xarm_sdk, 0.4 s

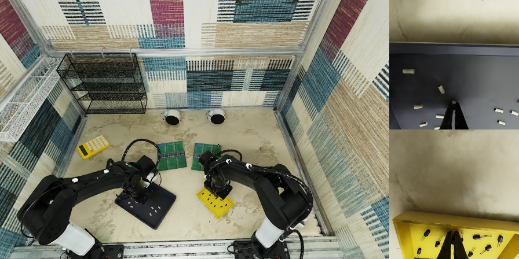R 218 -160 19, 0 0 -100, -68 -73 0, 3. L 208 158 21, 2 -1 -100, -51 -86 0, 3. Camera -127 -61 884, 63 -1 -77, -3 -100 -1
right.set_servo_cartesian([218.5, -159.6, 18.6, -180.0, 0.1, -42.8])
right.set_gripper_position(31)
left.set_servo_cartesian([207.6, 158.3, 21.1, 179.9, -1.4, -30.9])
left.set_gripper_position(25)

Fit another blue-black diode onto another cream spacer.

right.set_servo_cartesian([226.5, -151.2, 61.3, -164.9, -10.0, -29.1])
right.set_gripper_position(0)
left.set_servo_cartesian([211.0, 150.4, 61.7, 172.1, -14.8, -37.6])
left.set_gripper_position(0)
